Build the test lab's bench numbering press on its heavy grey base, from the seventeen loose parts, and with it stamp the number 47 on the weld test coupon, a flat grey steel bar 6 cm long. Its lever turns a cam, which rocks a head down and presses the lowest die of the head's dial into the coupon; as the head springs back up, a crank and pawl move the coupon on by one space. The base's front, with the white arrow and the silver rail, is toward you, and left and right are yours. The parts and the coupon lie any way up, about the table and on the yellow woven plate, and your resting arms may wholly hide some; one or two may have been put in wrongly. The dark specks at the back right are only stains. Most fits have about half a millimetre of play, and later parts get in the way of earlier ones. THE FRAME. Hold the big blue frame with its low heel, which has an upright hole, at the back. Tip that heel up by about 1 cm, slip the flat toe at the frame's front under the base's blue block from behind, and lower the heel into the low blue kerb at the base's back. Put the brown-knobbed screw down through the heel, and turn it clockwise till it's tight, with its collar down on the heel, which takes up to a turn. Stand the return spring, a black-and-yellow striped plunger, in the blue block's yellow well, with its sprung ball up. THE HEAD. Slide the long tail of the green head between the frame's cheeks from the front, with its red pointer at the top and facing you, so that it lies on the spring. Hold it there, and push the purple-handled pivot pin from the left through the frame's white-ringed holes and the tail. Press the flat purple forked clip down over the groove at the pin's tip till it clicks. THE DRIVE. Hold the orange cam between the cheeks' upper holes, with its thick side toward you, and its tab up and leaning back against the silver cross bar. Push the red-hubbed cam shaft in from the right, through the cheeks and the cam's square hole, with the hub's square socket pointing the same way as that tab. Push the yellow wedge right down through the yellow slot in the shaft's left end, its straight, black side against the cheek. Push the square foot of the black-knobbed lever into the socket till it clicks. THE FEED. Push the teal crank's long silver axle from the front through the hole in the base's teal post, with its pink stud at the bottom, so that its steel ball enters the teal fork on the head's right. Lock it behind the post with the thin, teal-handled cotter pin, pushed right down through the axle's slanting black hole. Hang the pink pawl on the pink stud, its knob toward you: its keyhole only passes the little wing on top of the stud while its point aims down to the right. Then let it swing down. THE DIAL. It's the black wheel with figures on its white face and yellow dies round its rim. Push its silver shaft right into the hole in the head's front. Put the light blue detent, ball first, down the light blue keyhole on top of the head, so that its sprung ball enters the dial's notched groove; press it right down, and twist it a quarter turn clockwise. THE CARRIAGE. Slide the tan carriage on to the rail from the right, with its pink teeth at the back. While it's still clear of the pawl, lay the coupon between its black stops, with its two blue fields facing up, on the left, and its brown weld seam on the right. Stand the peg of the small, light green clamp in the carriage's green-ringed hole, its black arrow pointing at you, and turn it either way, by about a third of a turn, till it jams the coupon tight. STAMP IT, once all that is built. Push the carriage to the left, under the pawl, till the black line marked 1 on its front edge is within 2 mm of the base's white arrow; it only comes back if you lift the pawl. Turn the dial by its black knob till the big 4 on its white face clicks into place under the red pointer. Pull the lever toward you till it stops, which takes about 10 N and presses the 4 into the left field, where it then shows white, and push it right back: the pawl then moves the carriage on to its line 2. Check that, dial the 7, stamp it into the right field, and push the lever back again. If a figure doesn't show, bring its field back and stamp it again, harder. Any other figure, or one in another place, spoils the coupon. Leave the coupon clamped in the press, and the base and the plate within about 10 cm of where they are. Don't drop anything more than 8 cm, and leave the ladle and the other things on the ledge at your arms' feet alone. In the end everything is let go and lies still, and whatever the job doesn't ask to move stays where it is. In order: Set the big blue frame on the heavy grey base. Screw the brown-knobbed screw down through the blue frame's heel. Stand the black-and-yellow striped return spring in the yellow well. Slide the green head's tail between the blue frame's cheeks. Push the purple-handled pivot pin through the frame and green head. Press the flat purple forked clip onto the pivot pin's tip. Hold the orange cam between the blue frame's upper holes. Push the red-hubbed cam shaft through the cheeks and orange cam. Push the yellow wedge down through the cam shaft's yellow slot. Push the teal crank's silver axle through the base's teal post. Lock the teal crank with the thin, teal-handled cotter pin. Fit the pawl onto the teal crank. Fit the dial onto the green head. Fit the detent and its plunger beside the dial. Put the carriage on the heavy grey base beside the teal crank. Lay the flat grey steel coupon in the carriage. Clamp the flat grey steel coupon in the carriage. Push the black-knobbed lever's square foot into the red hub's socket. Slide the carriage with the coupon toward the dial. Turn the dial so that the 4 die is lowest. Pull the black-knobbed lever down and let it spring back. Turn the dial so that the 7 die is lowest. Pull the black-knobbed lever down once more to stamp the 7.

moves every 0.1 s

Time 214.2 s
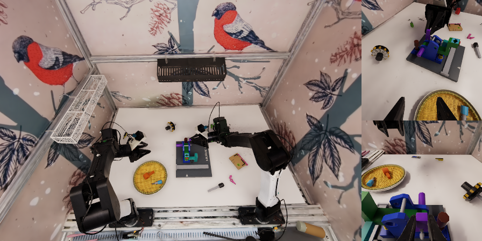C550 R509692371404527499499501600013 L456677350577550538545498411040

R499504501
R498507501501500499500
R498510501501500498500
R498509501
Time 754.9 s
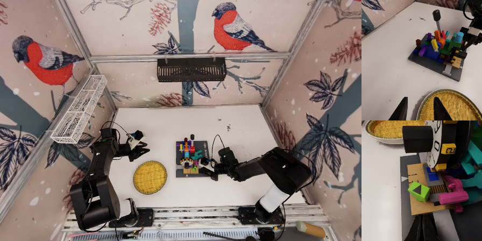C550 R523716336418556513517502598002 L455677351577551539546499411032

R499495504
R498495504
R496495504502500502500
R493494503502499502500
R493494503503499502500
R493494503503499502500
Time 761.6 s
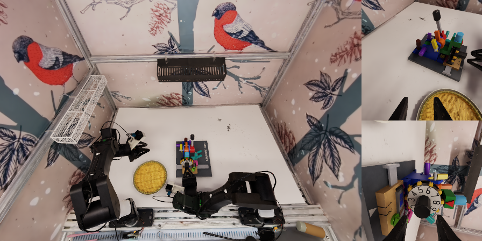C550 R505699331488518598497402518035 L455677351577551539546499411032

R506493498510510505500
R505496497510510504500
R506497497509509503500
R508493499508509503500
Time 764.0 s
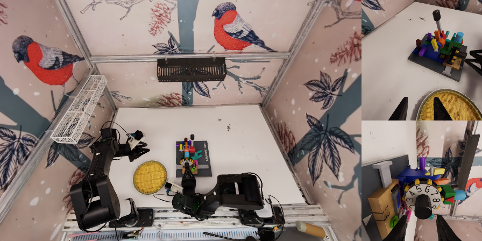C550 R506699332497507600501400507035 L455677351577551539546499411032

R497499500
R498499500
hold
hold
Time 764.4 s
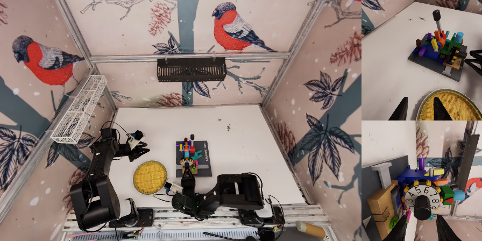C550 R506699332497507600502400507035 L455677351577551539546499411032

hold
R499500503
R500500507
R499500509500500501500
R498502510
R497503509
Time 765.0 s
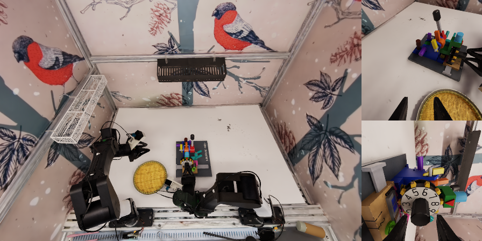C550 R506699335499507600503400507035 L455677351577551539546499411032

R497502508
R497501505
R497501505499497500500
R497503506499497499500
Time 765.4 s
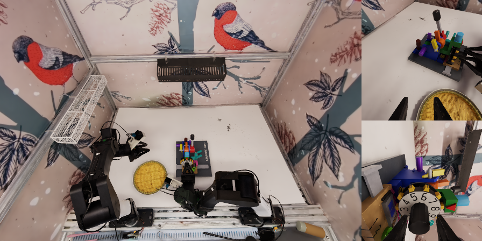C550 R506699338499507600504400507035 L455677351577551539546499411032

R498503506499497499500
R497503504499497499500
R497502501500497499500
R497502499500497499500
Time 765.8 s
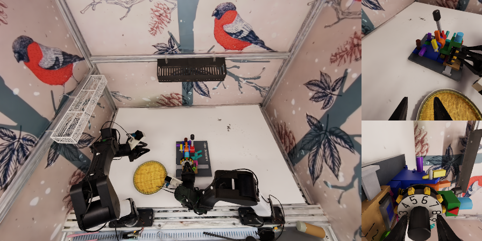C550 R506699339499507600504400507035 L455677351577551539546499411032

R497503499500497499500
R498502499
R498502499
R500502499
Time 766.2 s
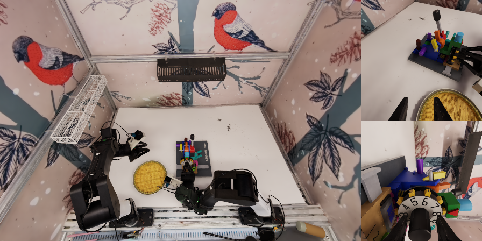C550 R505699339498507600503400507035 L455677351577551539546499411032

R500502499
hold
hold
hold
R501501500500500500495
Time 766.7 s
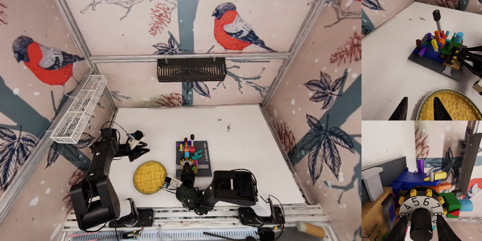C550 R505699339497507600503400507034 L455677351577551539546499411032

R501501500500500500495
R500500500500500500490
R500500500500500500490
R500499500500500500490
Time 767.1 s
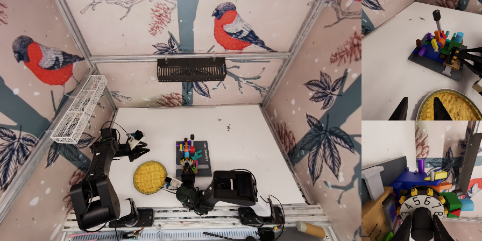C550 R505700339497507600503400507024 L455677351577551539546499411032

R500499500500500500490
R500499500500500500495
R500499500500500500495
R500499500500500500495
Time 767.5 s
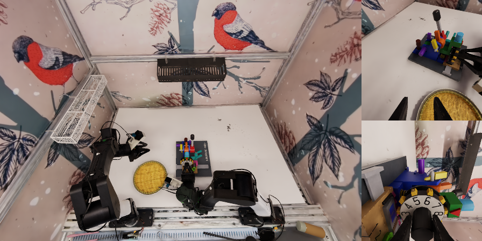C550 R505700339497507600503400507024 L455677351577551539546499411032

R500499500500500500505
hold
R500499500
R500503500
R500505500
R500506500
R500509500
R500512500
R500512500
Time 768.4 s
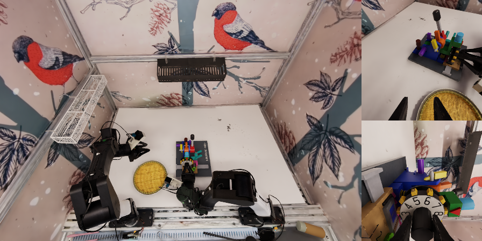C550 R505700339497506600506400506024 L455677351577551539546499411032

R500512500
R500511500499499496500
R500511500499499496500
R500512500499499496500
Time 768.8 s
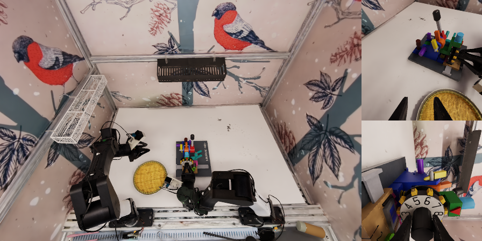C550 R505700339497506600507400506024 L455677351577551539546499411032

R500512500499499496500
R500511500499499495500
R500511500499499495500
R500511500499499495500
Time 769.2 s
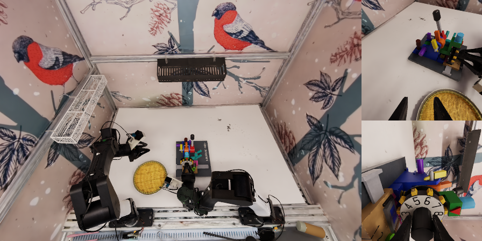C550 R505700339497506600508400506024 L455677351577551539546499411032

R500511500498500513500
R500511500498501530500
R500511500498502546500
R500511500497503554500
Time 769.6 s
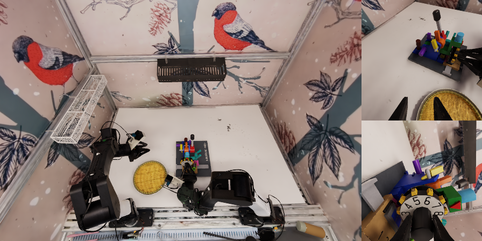C550 R506700339497505600536407506024 L455677351577551539546499411032

R500511500497503559500
R500511500497503560500
R501511500497503559500
R500511500497503559500
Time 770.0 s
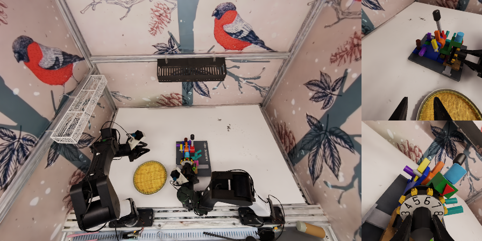C550 R506701339498505600584446504024 L455677351577551539546499411032

R500511500497503560500
R500511500497503560500
R500511500497503560500
R500511500497503560500
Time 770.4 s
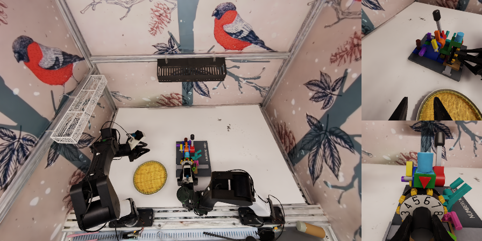C550 R506701339499505600600505501024 L455677351577551539546499411032

R500511500497503560500
R500510500497503560500
R501510500498503559500
R500510500498503559500
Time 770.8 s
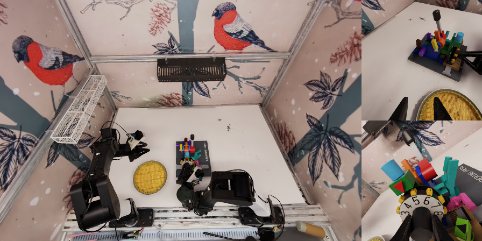C550 R506702339499505600578562497024 L455677351577551539546499411032

R501510500498502542500
R500510500498501525500
R500510500498500510500
R500511500498499502500
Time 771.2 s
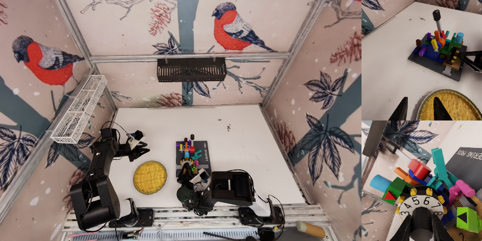C550 R505702339499506600554584496024 L455677351577551539546499411032

R500511500498499498500
R501511500498499495500
R501510500498499494500
R501510500498499493500
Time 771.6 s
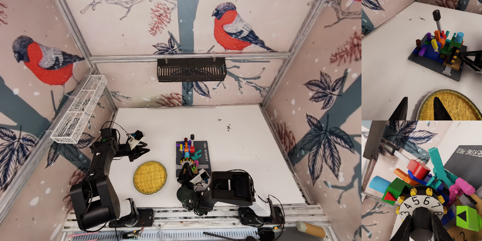C550 R505702339499506600551586495024 L455677351577551539546499411032

R501510500499499493500
R500510500499498493500
R500507500499499495490
R500504500500499498490
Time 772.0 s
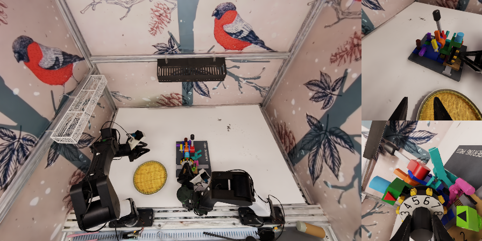C550 R505702339499506600551586496024 L455677351577551539546499411032

R500504500500499498514
R500504500499499498513
R501504500499499497510
hold
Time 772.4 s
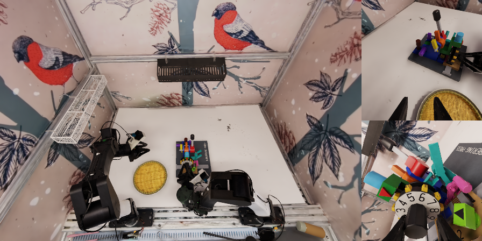C550 R505704339498506600553585496036 L455677351577551539546499411032

R501498500
R501498500
R501497494500501501500
R501495488
R502494484501502501500
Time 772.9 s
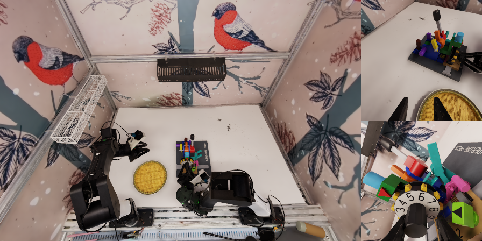C550 R505704338498507600552585495037 L455677351577551539546499411032

R502493480
R508487489501502502500
R513480501501503502500
R518475510502504502500
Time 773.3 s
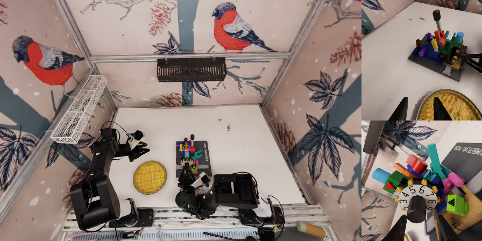C550 R506703334496508600554584496037 L455677351577551539546499411032

R518473514502503503500
R519472515502502503500
R521471514502501504500
R526470511501501504500
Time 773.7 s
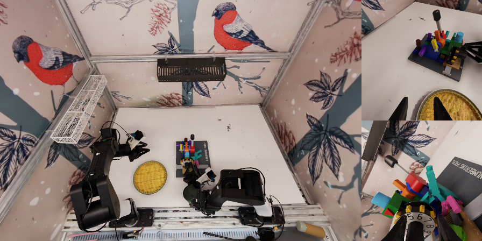C550 R514699339499507600555583495037 L455677351577551539546499411032

R530470509501500505500
R534473502502500505500
R537479497502500504500
R534483494502499504500
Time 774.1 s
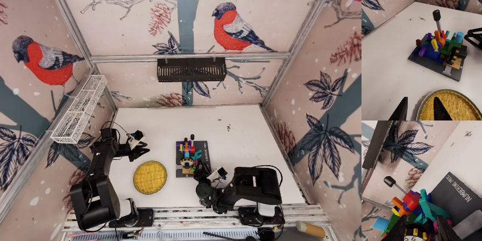C550 R527694339499507600556583494037 L455677351577551539546499411032

R523483496502500505500
R517484494502500507500
R514487493502500506500
R516489491501500505500
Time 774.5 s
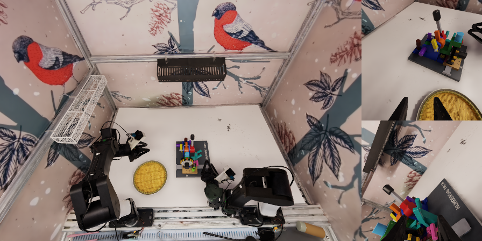C550 R533693338499507600556583495037 L455677351577551539546499411032

R513489491502501506500
R510489492502501506500
R510492494502502504500
R511491495502503505500
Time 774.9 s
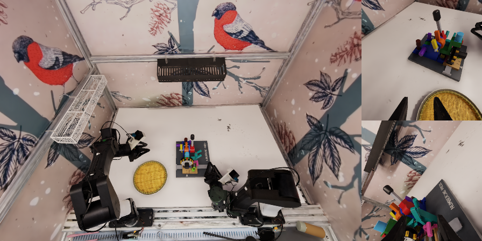C550 R537692335497507600556583496037 L455677351577551539546499411032

R510489495502503506500
R510489494502503507500
R510490495501503506500
R508492496501503504500
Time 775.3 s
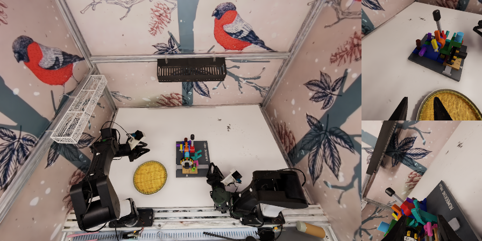C550 R539691334497507600553584496037 L455677351577551539546499411032

R506494498501503503500
R504496498501503502500
R504496499501503502500
R503495499501503502500
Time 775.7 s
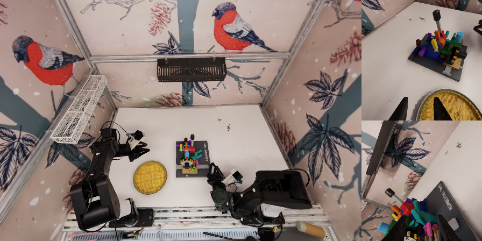C550 R540691334497507600554584495037 L455677351577551539546499411032

R503494499502503503500
R502494499502502503500
R501495499501501503500
R501498500
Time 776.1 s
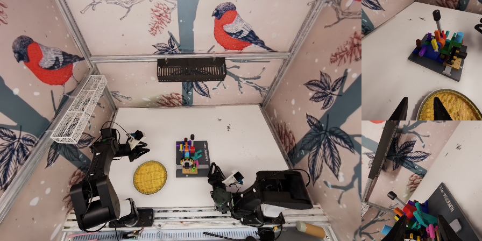C550 R540690333499506600551586495037 L455677351577551539546499411032

hold
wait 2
R499494505501494495500 L502488509497494502500
R497487510502489490500 L503477517493488504500
R494481514503483487500 L507467525491482507500
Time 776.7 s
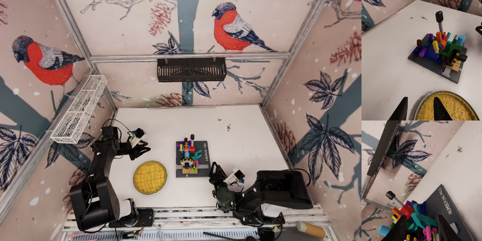C550 R542689335496506600557582497037 L457674353575554539549495413032

R488476516503479486500 L508461530491478509500
R485476514503477485500 L511465529489475509500
R483480513503476483500 L511470529487472509500
R482489511503475479500 L514476527487470509500
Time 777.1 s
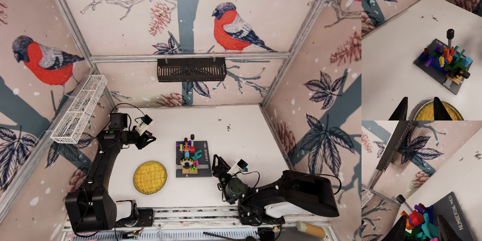C550 R543679341483503598563577509037 L464663360563563545563492423032

R482495510502475477500 L516480526487469509500
R481498507501475477500 L520489523485468509500
R481498506501475479500 L521494522485467510500
R481498505501475480500 L524498519486466510500
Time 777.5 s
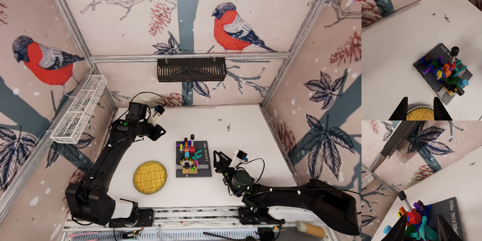C550 R543677345470505595573565520037 L475658364550573546576488436032

R481496506501475482500 L525500517488466510500
R480494502501479487500 L512501514492472508500
R480490502502480489500 L512503512493473508500
R482488502502480490500 L516505510493473508500
